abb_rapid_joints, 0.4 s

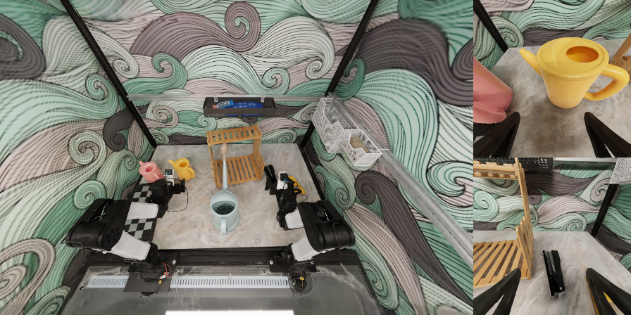R joints 6 93 12 75 5 0, 370 -281 126, 99 1 -11, 1 -100 2, 94. L joints -4 92 22 45 -6 3, 387 299 69, 90 6 -43, 2 -100 -8, 94. Camera -55 -60 795, 65 0 -76, 0 -100 0
T_ROB_R: MoveAbsJ [5.9,93.0,11.8,75.1,5.4,-0.1], vmax, fine, tool0;
T_ROB_R: g_MoveTo 93.9;
T_ROB_L: MoveAbsJ [-3.5,92.4,22.0,44.8,-6.4,2.9], vmax, fine, tool0;
T_ROB_L: g_MoveTo 94.4;

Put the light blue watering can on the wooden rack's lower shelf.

T_ROB_R: MoveAbsJ [6.2,78.3,10.0,54.2,-8.4,-4.9], vmax, fine, tool0;
T_ROB_R: g_MoveTo 71.9;
